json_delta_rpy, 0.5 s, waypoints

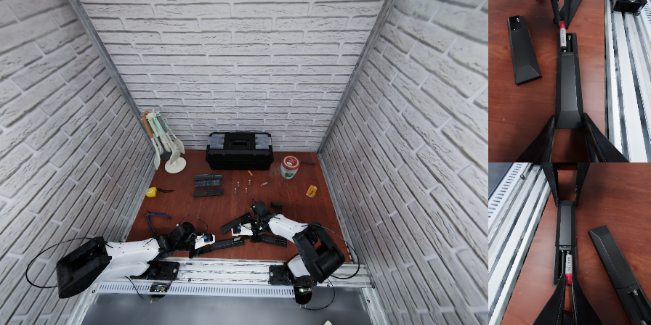R 148 -81 39, -15 65 -74, 98 22 -1, 9. L 109 81 14, 13 -70 -71, -98 -19 0, 40. Camera -112 -102 932, 63 2 -77, 3 -100 -1

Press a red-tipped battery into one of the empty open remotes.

{"right": {"position": {"x": -1.7, "y": -1.0, "z": -6.0}, "rotation": {"roll": -0.8, "pitch": 1.3, "yaw": 0.0}, "grip": 0.21}, "left": {"grip": 0.32}}
